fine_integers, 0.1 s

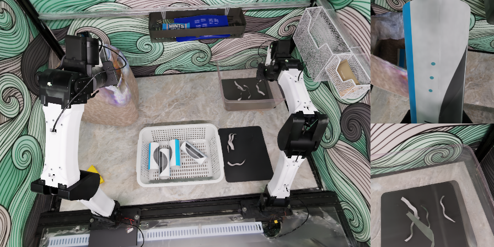R 535 -370 210, 60 -11 -79, -19 -98 -1, 2. L 387 246 430, 76 7 -65, 15 -99 6, 39. Camera -88 15 919, 49 -2 -87, -7 -100 -2
53522,-37040,20994,29092,-2893,9973,212,38671,24574,42957,-28384,-2503,-13168,3949

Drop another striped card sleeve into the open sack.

58467,-38079,19195,28957,-1927,10820,0,46396,29374,44958,-26896,-1530,-15935,3820
